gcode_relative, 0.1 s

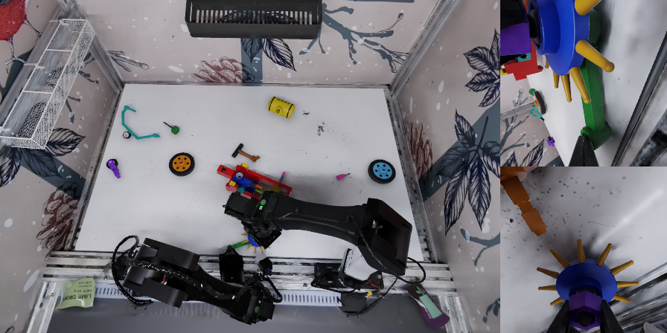R 100 -29 60, 0 9 -100, -71 -70 -6, 26. L 58 53 34, 80 15 -57, -58 -3 -82, 0. Camera -100 -22 908, 45 3 -89, 4 -100 -1

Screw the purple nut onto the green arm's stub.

T1 G91 G1 X0.0 Y0.0 Z0.0 A-0.3 B0.0 C-0.1 S20.9
